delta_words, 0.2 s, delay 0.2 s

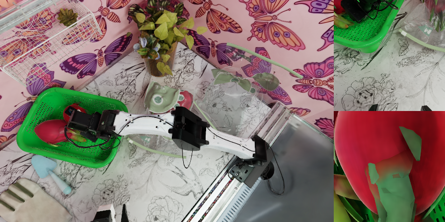R -311 719 238, -55 78 30, 47 -1 88, 37. L -131 556 -56, -13 56 82, 99 0 15, 36. Camera 749, 1 92 39, 100 -1 0

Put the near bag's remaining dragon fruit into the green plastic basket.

R right 5 down 18 near 3 tipnear 1 cw 1 tipright 2 open 1 L right 0
